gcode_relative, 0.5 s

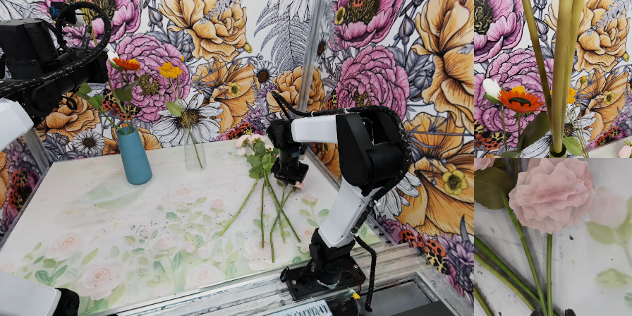R 279 -320 92, 19 -23 -95, -72 -69 2, 17. L 397 166 497, 93 -37 4, -37 -93 -1, 4. Camera -284 7 633, 80 -20 -57, -25 -97 0

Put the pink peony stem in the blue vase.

T1 G91 G1 X0.0 Y0.0 Z0.0 A0.0 B0.0 C0.0 S16.6
T2 G91 G1 X37.0 Y-45.9 Z-22.3 A-0.3 B-0.4 C-2.4 S0.0
